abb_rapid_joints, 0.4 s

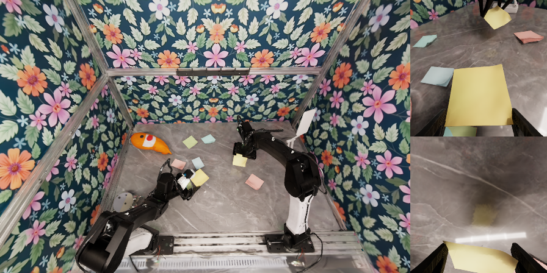R joints 22 115 93 -53 1 35, 412 -143 87, 25 9 -97, -20 -97 -14, 75. L joints -22 69 13 27 26 15, 258 120 83, 56 -70 -45, -79 -61 -4, 75. Camera -122 62 893, 64 0 -77, -1 -100 -1
T_ROB_R: MoveAbsJ [21.7,114.5,92.9,-53.2,0.8,34.6], vmax, fine, tool0;
T_ROB_R: g_MoveTo 74.6;
T_ROB_L: MoveAbsJ [-22.0,69.0,12.9,26.9,25.9,15.1], vmax, fine, tool0;
T_ROB_L: g_MoveTo 75.4;

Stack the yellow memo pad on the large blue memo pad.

T_ROB_R: MoveAbsJ [21.1,123.8,103.7,-50.5,0.7,22.9], vmax, fine, tool0;
T_ROB_R: g_MoveTo 71.9;
T_ROB_L: MoveAbsJ [-2.3,71.8,15.0,12.5,47.7,35.0], vmax, fine, tool0;
T_ROB_L: g_MoveTo 72.0;
